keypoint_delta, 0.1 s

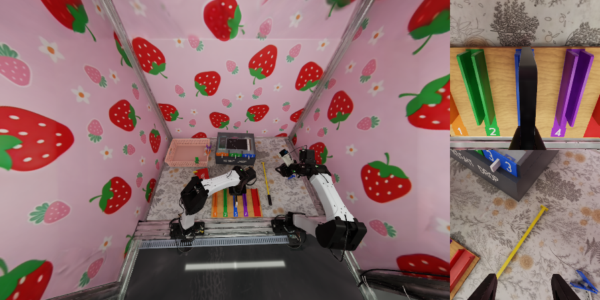R 351 687 420, -34 77 54, 85 0 53, 55. L 73 801 295, -2 100 -2, 100 2 1, 9. Camera 893, 0 77 63, 100 0 0

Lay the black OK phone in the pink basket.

R500500500496500498504500502 L497492498493500503511500504
